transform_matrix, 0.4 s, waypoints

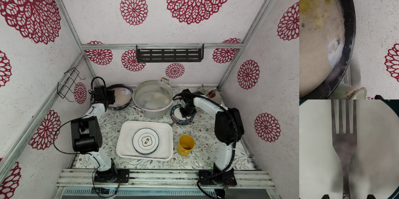R 385 -176 72, 13 -1 -99, 26 -96 4, 36. L 504 363 181, 87 -9 -49, 49 -5 87, 45. Camera -122 61 857, 64 3 -76, 2 -100 -2
right matrix: 0.956 0.261 0.133 0.385 0.264 -0.964 -0.010 -0.176 0.125 0.044 -0.991 0.072; gripper: 0.036
left matrix: 0.104 0.490 0.865 0.504 0.995 -0.053 -0.089 0.363 0.002 0.870 -0.493 0.181; gripper: 0.045

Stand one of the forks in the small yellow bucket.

right matrix: 0.953 0.278 0.119 0.380 0.280 -0.960 -0.004 -0.176 0.113 0.037 -0.993 0.067; gripper: 0.035
left matrix: 0.265 0.475 0.839 0.457 0.964 -0.123 -0.235 0.340 -0.008 0.872 -0.490 0.223; gripper: 0.040
